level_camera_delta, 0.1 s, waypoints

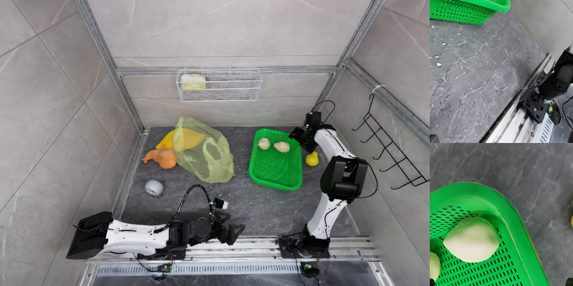R 461 737 612, 12 88 46, 74 23 -63, 90. L 75 739 200, 87 33 36, 49 -61 -63, 93. Camera 883, 0 77 64, 100 0 0

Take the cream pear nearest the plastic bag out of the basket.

R430500518497525512499 L500500500500500500501
